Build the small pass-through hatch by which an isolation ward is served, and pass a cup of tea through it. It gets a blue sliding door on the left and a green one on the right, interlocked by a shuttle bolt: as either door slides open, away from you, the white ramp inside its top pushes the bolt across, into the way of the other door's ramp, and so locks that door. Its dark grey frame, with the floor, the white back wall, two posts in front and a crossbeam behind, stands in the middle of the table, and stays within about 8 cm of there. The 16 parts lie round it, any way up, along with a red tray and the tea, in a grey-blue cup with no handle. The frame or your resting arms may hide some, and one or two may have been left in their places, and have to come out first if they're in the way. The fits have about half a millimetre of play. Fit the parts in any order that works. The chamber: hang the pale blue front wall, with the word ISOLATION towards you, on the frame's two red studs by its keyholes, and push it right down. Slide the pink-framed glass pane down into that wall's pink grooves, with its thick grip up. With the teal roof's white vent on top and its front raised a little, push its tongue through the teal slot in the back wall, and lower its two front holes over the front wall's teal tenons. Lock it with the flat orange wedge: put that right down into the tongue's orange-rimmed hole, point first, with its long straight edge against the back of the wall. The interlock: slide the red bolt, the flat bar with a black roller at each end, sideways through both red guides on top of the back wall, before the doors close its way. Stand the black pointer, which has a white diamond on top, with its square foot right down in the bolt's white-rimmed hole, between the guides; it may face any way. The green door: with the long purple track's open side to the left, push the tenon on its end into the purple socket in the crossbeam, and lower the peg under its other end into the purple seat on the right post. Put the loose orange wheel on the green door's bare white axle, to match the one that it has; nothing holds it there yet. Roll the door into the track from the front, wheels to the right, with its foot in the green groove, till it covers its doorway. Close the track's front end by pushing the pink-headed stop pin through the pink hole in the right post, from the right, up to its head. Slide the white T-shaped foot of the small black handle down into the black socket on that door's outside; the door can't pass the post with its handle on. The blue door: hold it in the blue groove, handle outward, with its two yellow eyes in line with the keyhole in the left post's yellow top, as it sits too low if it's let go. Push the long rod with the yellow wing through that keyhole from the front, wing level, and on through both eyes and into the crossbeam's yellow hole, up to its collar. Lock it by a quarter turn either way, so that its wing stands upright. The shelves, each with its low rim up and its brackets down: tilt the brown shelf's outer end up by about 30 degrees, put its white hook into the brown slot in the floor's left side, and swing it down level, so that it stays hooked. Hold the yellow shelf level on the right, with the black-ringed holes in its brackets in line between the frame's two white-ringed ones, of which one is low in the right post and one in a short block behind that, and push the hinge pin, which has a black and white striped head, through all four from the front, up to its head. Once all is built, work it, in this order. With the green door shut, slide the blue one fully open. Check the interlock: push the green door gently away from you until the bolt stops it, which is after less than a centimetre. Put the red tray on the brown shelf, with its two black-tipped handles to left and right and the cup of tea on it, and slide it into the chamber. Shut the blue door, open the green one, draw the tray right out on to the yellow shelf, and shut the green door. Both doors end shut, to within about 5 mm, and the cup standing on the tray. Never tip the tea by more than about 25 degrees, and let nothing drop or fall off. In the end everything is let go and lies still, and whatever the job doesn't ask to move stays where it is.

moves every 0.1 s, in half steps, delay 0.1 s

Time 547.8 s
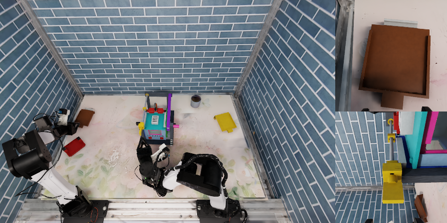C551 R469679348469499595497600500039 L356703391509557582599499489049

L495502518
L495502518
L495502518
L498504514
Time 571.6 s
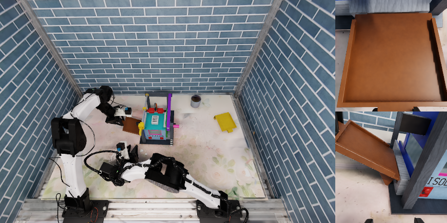C551 R451703354519526595597480486039 L433696388544590499495501400030

L503504501499500487490
L501506502499500483490
L500510500498500481490
L498514501499500478490
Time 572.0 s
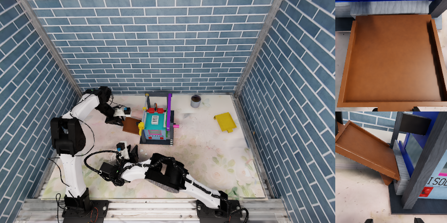C551 R451703354519526595597480486039 L432697388548588499495501400030

L498514501499502478490
L499514503499502478490
L501514502497502479490
L498518501496500477490
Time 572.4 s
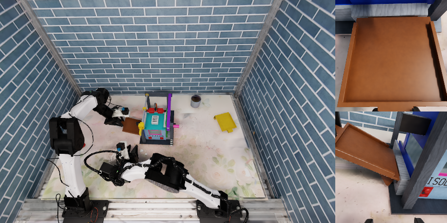C551 R451703354519526595597480486039 L432697388554584499495502400030

L496524502496500477490
L494530501496500477490
L492532501496500477490
L492536501495500478490
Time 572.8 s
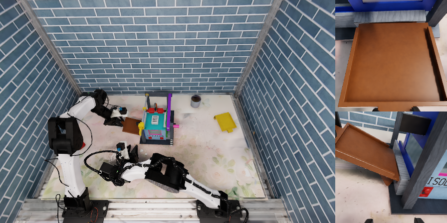C551 R451703354519526595597480486039 L432698388561579499495503400030

L490540502495500478490
L490542502494500481490
L490542502494500481490
L492538501493500485490
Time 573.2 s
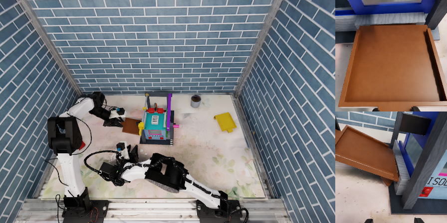C551 R451703354519526595597480486039 L431699388567574499494504400030

L494534501493498490490
L496532500492498493490
L496532500492498493490
L496532500493498494490
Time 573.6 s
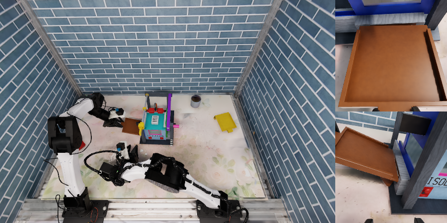C551 R451703354519526595597480486039 L431700388569573499494504400030

L496530500493498494490
L496528500493498494490
L496526500493498499490
L497522499
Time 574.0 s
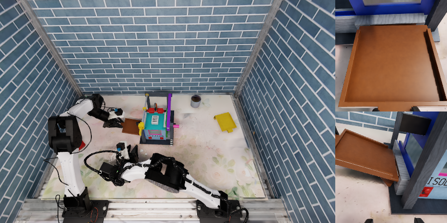C551 R451703354519526595597480486039 L430701388573569498495502400030

L497518499498500505490
L497516499499500507490
L497516499499500507490
L496514500499500507490
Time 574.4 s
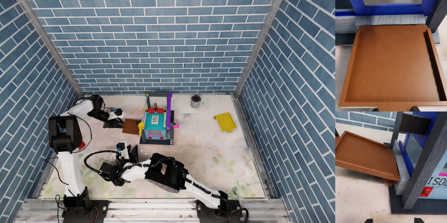C551 R451703354519526595597480486039 L430702388574568498496502400030

L494514501500500509490
L492512501500500509490
L492512501500500509490
L492512501500500509490
L492512501499500507490
L493510499497500508490
L493510499497500508490
L494510501499500507490
L492510501499500507490
L494510501499500507490
L494508501501500506490
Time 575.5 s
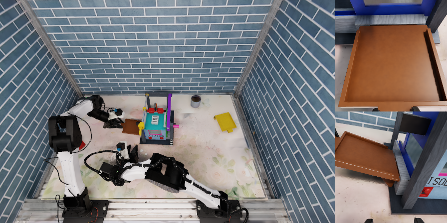C551 R451703354519526595597480486039 L430702388574568498496501400030

L494508501
L494508501
L496508500
L496508500
L496508500
L496508500
L496508500
L496508500
L496508500
L496508500498502501490
L496508500499502498490
L496510500499502494490
L495510498500502489490
L495512498500502485490
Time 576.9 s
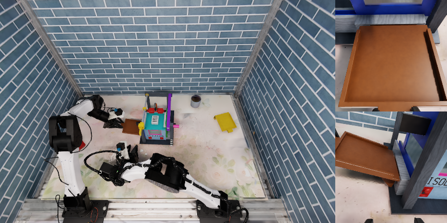C551 R451703354519526595597480486039 L430702388573568498496501400030

L499512498498502481490
L501512497500502480490
L503508497499502478490
L503508497499502478490
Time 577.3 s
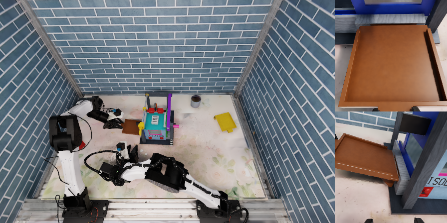C551 R451703354519526595597480486039 L430704388577564497496501400030

L503508497499502478490
L503508497499502478490
L504508498499500478490
L504510498501500478490
